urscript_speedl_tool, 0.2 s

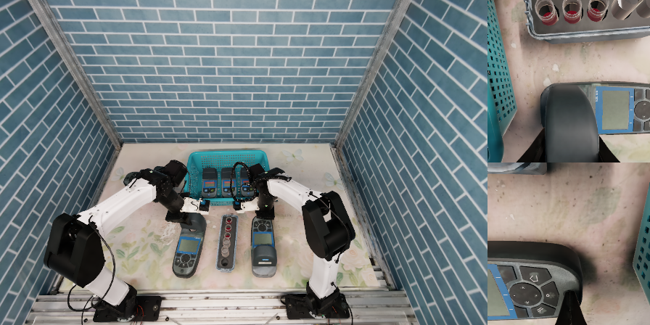R 84 834 431, -4 100 -1, 2 1 100, 0. L -181 774 391, 35 94 -2, -11 2 -99, 41. Camera 890, 1 76 64, 100 -1 0

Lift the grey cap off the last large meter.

speedl(in_tool([0.000, 0.000, 0.000, 0.00, 0.00, 0.00]), a=5) # right
rq_move(254) # right
speedl(in_tool([0.047, -0.014, -0.139, -0.04, -0.02, -0.06]), a=5) # left
rq_move(166) # left
